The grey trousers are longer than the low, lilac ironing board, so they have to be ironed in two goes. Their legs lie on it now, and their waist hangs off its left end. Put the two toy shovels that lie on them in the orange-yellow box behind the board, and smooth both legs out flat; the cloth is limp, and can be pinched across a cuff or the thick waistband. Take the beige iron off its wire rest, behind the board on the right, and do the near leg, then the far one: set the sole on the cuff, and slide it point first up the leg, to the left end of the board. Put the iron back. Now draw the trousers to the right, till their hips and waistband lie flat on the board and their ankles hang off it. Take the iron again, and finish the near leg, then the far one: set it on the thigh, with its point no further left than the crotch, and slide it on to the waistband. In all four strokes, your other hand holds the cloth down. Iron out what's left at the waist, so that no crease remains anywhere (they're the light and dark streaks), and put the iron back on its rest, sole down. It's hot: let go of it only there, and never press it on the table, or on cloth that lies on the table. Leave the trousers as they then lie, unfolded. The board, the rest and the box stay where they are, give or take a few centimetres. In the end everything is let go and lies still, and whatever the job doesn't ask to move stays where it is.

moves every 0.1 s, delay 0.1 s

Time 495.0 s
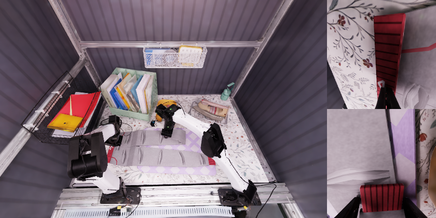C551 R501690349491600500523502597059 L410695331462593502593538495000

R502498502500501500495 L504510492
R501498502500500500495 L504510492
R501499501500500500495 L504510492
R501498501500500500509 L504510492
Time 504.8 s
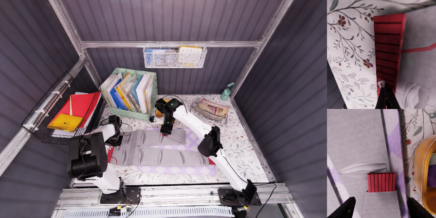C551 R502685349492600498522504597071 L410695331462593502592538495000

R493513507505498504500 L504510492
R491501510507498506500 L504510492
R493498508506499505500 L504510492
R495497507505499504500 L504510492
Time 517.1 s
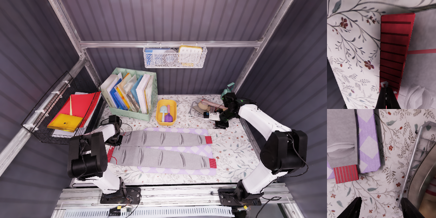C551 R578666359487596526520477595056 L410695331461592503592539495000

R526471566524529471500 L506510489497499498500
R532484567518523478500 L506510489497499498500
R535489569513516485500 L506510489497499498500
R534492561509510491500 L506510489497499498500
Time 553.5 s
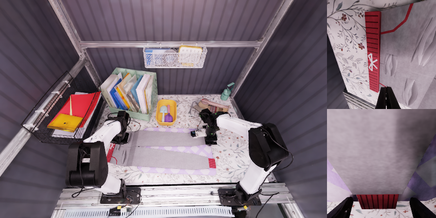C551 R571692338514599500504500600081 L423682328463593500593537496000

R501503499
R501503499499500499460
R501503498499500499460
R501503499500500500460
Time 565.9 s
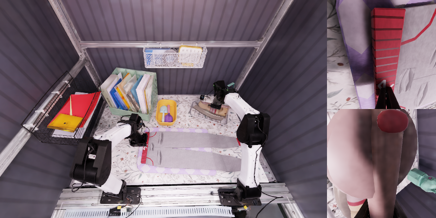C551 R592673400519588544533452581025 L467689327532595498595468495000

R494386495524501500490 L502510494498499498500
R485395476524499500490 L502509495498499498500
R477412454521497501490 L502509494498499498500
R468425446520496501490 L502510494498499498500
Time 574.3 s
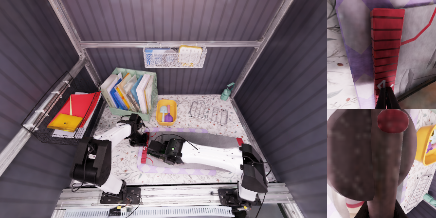C551 R505669315504586551507448585025 L467689327532595498595468495000

R535470506499499497490 L502510494497499498500
R550469514 L502510494497499498500
R563477523499499498490 L502509494498499498500
R571490529498499497490 L502509494498499498500
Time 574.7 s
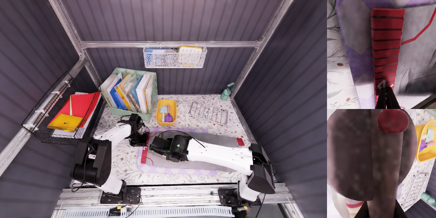C551 R513660319503585552509448585025 L467689327532595498595468495000

R569503529497497496490 L502510494497499498500
R560509526495494497490 L502509494497499498500
R553509525495492499490 L502509494498499498500
R549506525496492502490 L502510494497499498500
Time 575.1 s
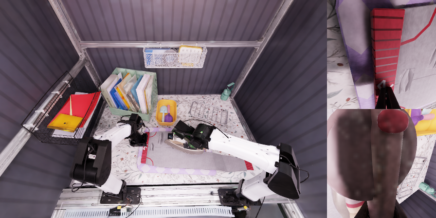C551 R537662331509586550509449586025 L467689327532595498595468495000

R543504523498491503490 L502510494497499498500
R538503521498491503490 L502509494498499498500
R528503515498491502490 L502509494498499498500
R518504510498492503490 L502510494497499498500
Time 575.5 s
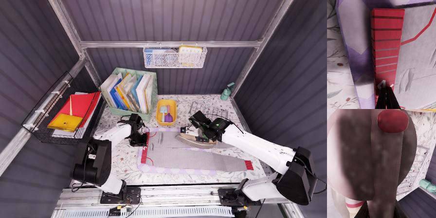C551 R553662339510587548508451587025 L467689327532595498595468495000

R505503503499492504490 L502510494497499498500
R497502498499493505490 L502509494498499498500
R494501496499494505490 L502509494498499498500
R495500496500495505490 L502510494497499498500
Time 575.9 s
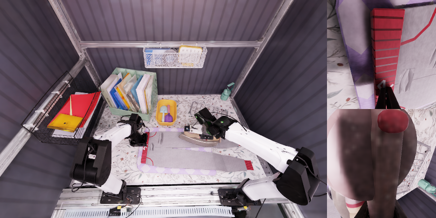C551 R555663341509587548505452587025 L467689327532595498595468495000

R496500496500496505490 L502509494497499498500
R496500496500497505490 L502509494498499498500
R497500497500498504490 L502509494498499498500
R497500499500499503490 L502509494497499498500
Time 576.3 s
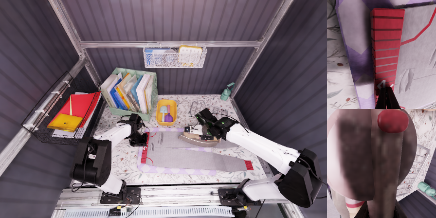C551 R555663340505588548503452588025 L467689327532595498595468495000

R498500500 L502510494497499498500
L502509494498499498500
L502509494497499498500
L502510494497499498500
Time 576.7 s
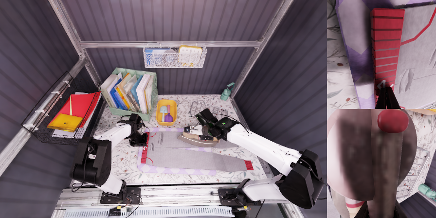C551 R554663340503588548503452588025 L467689327532595498595468495000

R501504500 L502509494498499498500
R501510500 L502509494498499498500
R501516500 L502510494497499498500
R501519501 L502510494497499498500
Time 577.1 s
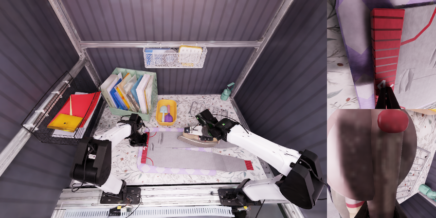C551 R554666339503588548503452588025 L467689327532595498595468495000

R503525492495500499490 L502509494498499498500
R506531483491500498490 L502509494498499498500
R508537474487499496490 L502510494497499498500
R509542472484499495490 L502509494498499498500
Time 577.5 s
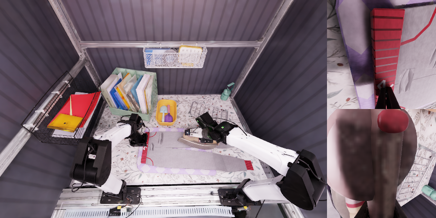C551 R555669338503587549504451587025 L467689327532595498595468495000

R495543473481498497490 L502509494498499498500
R482544473477496498490 L502510494497499498500
R473543476478497498490 L502510494497499498500
R464541476479497498490 L502510494498499498500
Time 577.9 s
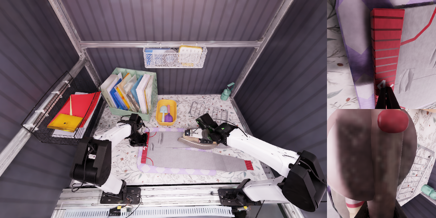C551 R553669339503587549504451587025 L467689327532595498595468495000

R460542474480497498490 L502509494498499498500
R461541473480497497490 L502510494497499498500
R463541473480498496490 L502510494497499498500
R464540473480498496490 L502510494497499498500
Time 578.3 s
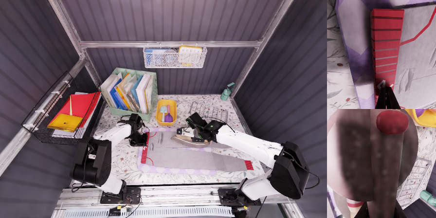C551 R541670341502587549504451587025 L467689327532595498595468495000

R465539472481498495490 L502510494497499498500
R466541472482498495490 L502510494497499498500
R466541473482499494490 L502510494497499498500
R466542474482499494490 L502510494497499498500
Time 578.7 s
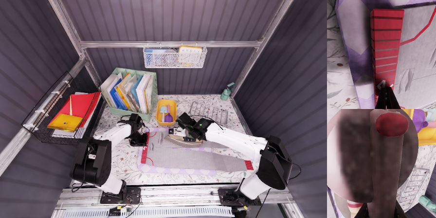C551 R530670341501588548504452588025 L467689327532595498595468495000

R465544475483499494490 L502510494497499498500
R466545475483499494490 L502510494497499498500
R466547475484499493490 L502510494497499498500
R466547475484499493490 L502510494497499498500
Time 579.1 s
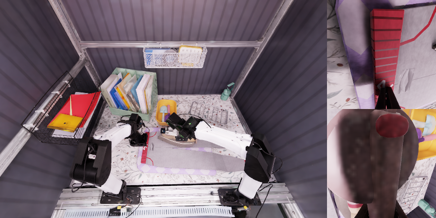C551 R518670342502588548504452588025 L467689327532595498594468495000

R466546474484499493490 L502510494497499498500
R469547474484499493490 L502510494497499498500
R479547473483499492490 L502510494497499498500
R491531481489500493490 L501510494497499498500
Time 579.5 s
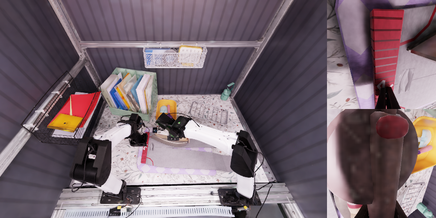C551 R508670343501587549505451587025 L467689327532595499594468495000

R501514489494500493490 L501510494497499498500
R504514489494500493490 L501510494497499498500
R503517488494500493490 L501510494497499498500
R503519488494500493490 L501510494497499499500
R503520488494500493490 L501510494497499498500
R500500500500500500490 L501510494497499498500
L501510494497499498500
L502510494497499498500
L501510494497499498500
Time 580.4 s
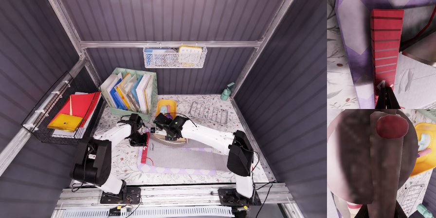C551 R507670343501588548505452587025 L467689327532595499594468495000

R501501499 L501510494497499498500
L501510494497499498500
R501501499 L501510494497499498500
L501510494497499498500
L502510494497499498500
L502510494497499498500
L501510494497499498500
L501510494497499498500
R500494500501500500490 L501510494497499499500
R500487502502500502490 L501510494497499498500
R505477501 L501510494497499498500
R510467500 L501510494497499498500
R525467487501501500490 L501510494497499498500
R538468474501501498490 L501510494497499498500
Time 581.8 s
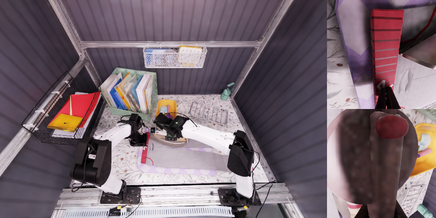C551 R508668342501588547504453588025 L467689327532595499594468495000

R546478464501502497490 L501510494497499498500
R550493459500502495490 L501510494497499498500
R540503465500502494490 L501510494497499499500
R529507472501502494490 L502510494497499498500
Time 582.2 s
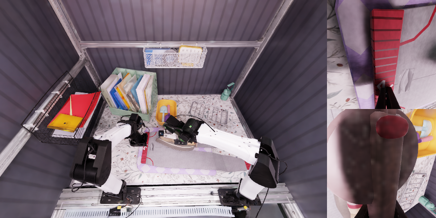C551 R522663330502589546505454589025 L467689327532595499594468495000

R516502487503502497490 L501510494497499498500
R509496497504502498490 L501510494497499498500
R505492504505502499490 L501510494497499498500
R504492505505502499490 L501510494497499499500
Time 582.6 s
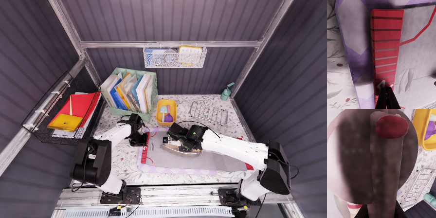C551 R525666325504590544504456589025 L467689327532595499594468495000

R505492505505502498490 L501510494497499498500
R506492504505501498490 L501510494497499498500
R505493503504501498490 L501510494497499499500
R504494502503500498490 L501510494497499498500
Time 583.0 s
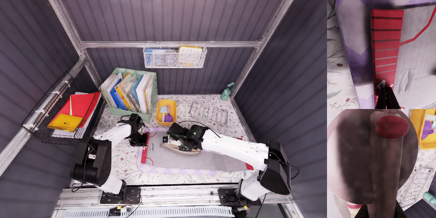C551 R525664326504588547505453588025 L467689327532595499594468495000

R503498501 L501510494497499498500
R502501499 L502510494497499498500
R501501499 L501509494497499498500
R501502498 L501510494497499499500
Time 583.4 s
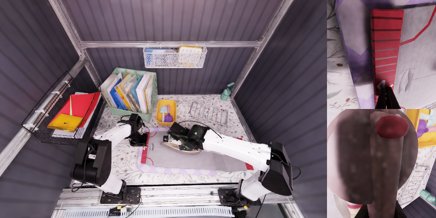C551 R525663327505587549505451587025 L467689327532595499594468495000

R501506499 L501510494497499499500
R502512499 L501510494497499498500
R502517499 L501510494497499498500
R501522499 L501510494497499498500
R504529492494499498490 L501510494497499498500
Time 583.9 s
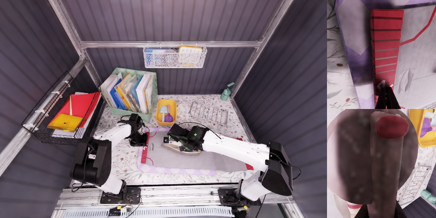C551 R527667326507588548504452588025 L467689327532595499594468495000

R506536485490499497490 L501510494497499498500
R510544477486498494490 L501510494497499499500
R512546475485498493490 L501510494497499499500
R499541477484496495490 L501510494497499498500
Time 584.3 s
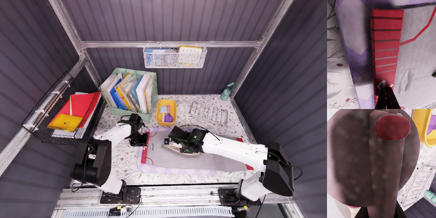C551 R527670325506587548506451587025 L467689327532595499594468495000

R487538479482496497490 L501510494497499498500
R477537481483496498490 L501510494497499498500
R468537482483496499490 L501510494497499499500
R464538481484496500490 L501510494497499499500
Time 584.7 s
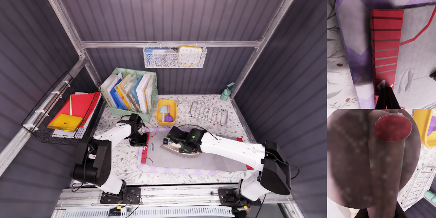C551 R524670326506588548506452587025 L467689327532595499594468495000

R464540481484496500490 L501510494497499498500
R465541481485497499490 L501510494497499498500
R464541481485498499490 L501510494497499498500
R464543481485498499490 L501510494497499499500
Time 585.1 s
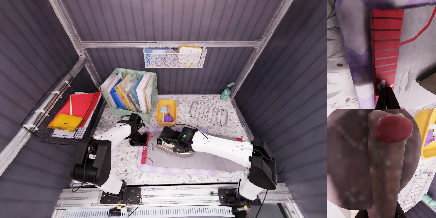C551 R515670326506587548504452587025 L467689327532595499594468495000

R466544481485498499490 L501510494497499499500
R474545481485499499490 L501510494497499498500
R483532487489499500490 L501510494497499498500
R490518494494500500490 L501510494497499499500
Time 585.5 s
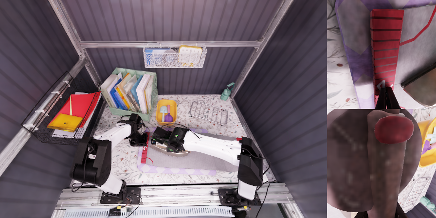C551 R509670327506587548504451587025 L467689327532595499594468495000

R492519494494499500490 L501510494497499499500
R491521493493499500490 L501510494497499499500
R491523493493499500490 L501510494497499498500
R491524493493499500490 L501510494497499498500
R500500500500500500490 L501510494497499499500
L501510494497499499500
L501510494497499498500
L501510494497499498500
L501510494497499499500
L501510494497499499500
L501510494497499498500
L501510494497499498500
L501510494497499499500
L501510494497499499500
L501510494497499498500
L501510494497499498500
R499495500500500501490 L501510494497499499500
R499489500501500502490 L501510494497499499500
R504477500 L501510494497499498500
R508465500 L501510494497499498500
R523457512501503502490 L501510494497499499500
R536452524501506503490 L501510494497499499500
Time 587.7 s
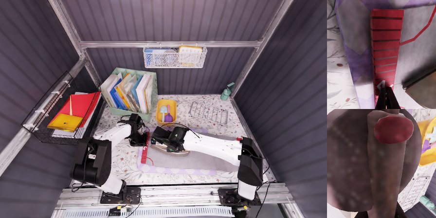C551 R510666326506587548503452587025 L467689327532595499594468495000

R549462539501510504490 L501510494497499499500
R558475550501513502490 L501510494497499498500
R559487551500513501490 L501510494497499498500
R554494548499512501490 L501510494497499499500
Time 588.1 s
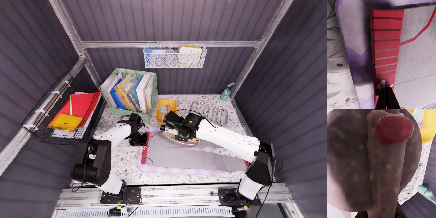C551 R528657342512586549518450584025 L467689327532595499594468495000

R550495546500511503490 L501510494497499499500
R546495547500510504490 L501510494497499498500
R543494550501507506490 L501510494497499498500
R541494554502505506490 L501510494497499499500
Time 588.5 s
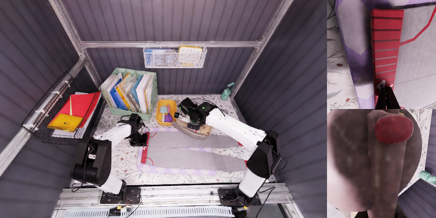C551 R548656355521587545530450581025 L467689327532595499594468495000

R541499558502501505490 L501510494497499499500
R541504559502498504490 L501510494497499498500
R541509559501495503490 L501510494497499498500
R541510558500494503490 L501510494497499499500
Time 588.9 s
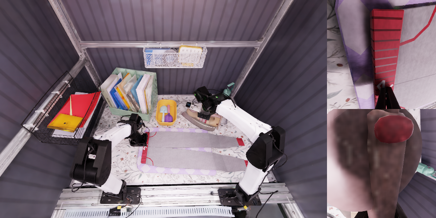C551 R566656370524587544536450579025 L467689327532595499594468495000

R541509559501493504490 L501510494497499499500
R541507561502493504490 L501510494497499498500
R538506557502493504490 L501510494497499498500
R536506554502494504490 L501510494497499499500
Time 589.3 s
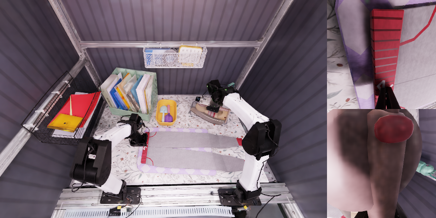C551 R584659386525587542535452580025 L467689327532595499594468495000

R525507541501494504490 L501510494497499499500
R517507530500494504490 L501510494497499499500
R505506518500494505490 L501510494497499498500
R494504512500494506490 L501510494497499498500
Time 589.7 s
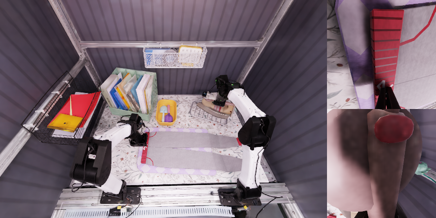C551 R595660395526587541534451580025 L467689327532595499594468495000

R490502510502495506490 L501510494497499499500
R491500511503495506490 L501510494497499499500
R492500513503496506490 L501510494497499498500
R492500513503496506490 L501510494497499498500
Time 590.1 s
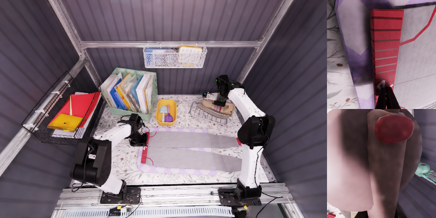C551 R594661395524588540533453582025 L467689327532595499594468495000

R493500512504497505490 L501510494497499499500
R496500508503498504490 L501510494497499499500
R498500506502499502490 L501510494497499499500
R500501504 L501510494497499499500
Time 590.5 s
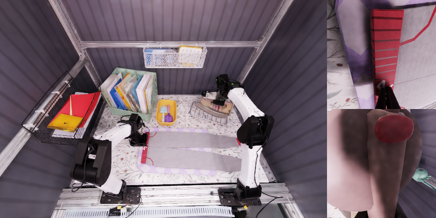C551 R592661397519588543532453582025 L467689327532595499594468495000

R500501503 L501510494497499498500
R501500502 L501510494497499498500
L501510494497499499500
L501510494497499499500
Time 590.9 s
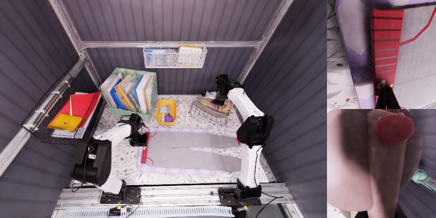C551 R591661397519588544532453582025 L467689327532595499594468495000

L501510494497499499500
L501510494497499499500
L501510494497499498500
R500511499 L501510494497499499500
R500522497501501500490 L501510494497499499500
R500530496 L501510494497499498500
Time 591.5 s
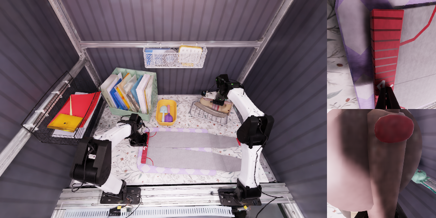C551 R591664398519588544532452582025 L467689327532595499594468495000

R500526494 L501510494497499498500
R500509497503501500490 L501510494497499499500
R499501502506501500490 L501510494497499499500
R500505501503501500490 L501510494497499499500
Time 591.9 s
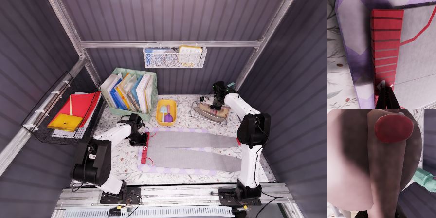C551 R592674398520588543532452582025 L467689327532595499594468495000

R501509500 L501510494497499498500
R500509499 L501510494497499499500
R500508499 L501510494497499499500
R500509499 L501510494497499499500
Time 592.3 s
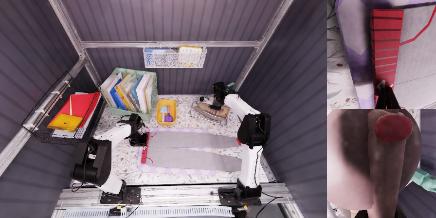C551 R592674398520587544532451581025 L467689327532595499594468495000

R500509498 L501510494497499499500
R500508498 L501510494497499499500
R500508499 L501510494497499498500
R500508498 L501510494497499498500
R500508498 L501510494497499499500
R500508498 L501510494497499499500
R500508498 L501510494497499499500
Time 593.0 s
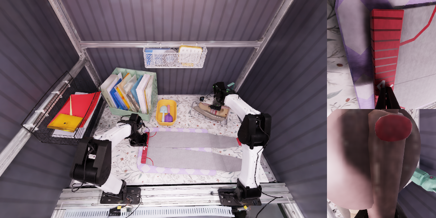C551 R592674399520587546532450581025 L467689327532595499594468495000

R499508498 L501510494497499498500
R497508492495500502490 L494495494497499498500
R495507487492499503490 L486480494497499499500
R493507482490498504528 L481465495
